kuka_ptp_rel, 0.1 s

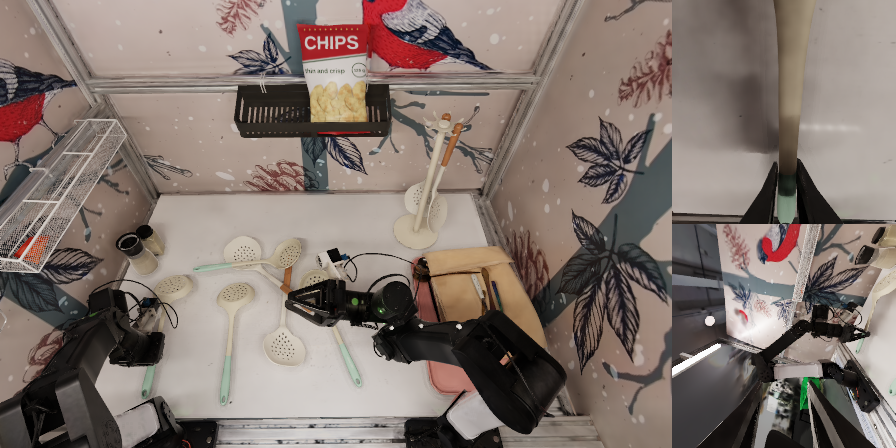R joints 42 86 28 78 -48 96, 190 24 280, -2 97 24, 16 24 -96, 46. L joints 28 68 32 -46 4 26, 173 382 35, 14 1 -99, 3 -100 -1, 16. Camera -113 -56 874, 64 0 -77, -1 -100 0

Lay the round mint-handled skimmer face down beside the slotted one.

R: GRIP(46.4)
L: PTP_REL {A1 0.08, A2 -0.02, A3 0.04, A4 -0.01, A5 0.00, A6 0.08}
L: GRIP(0.4)
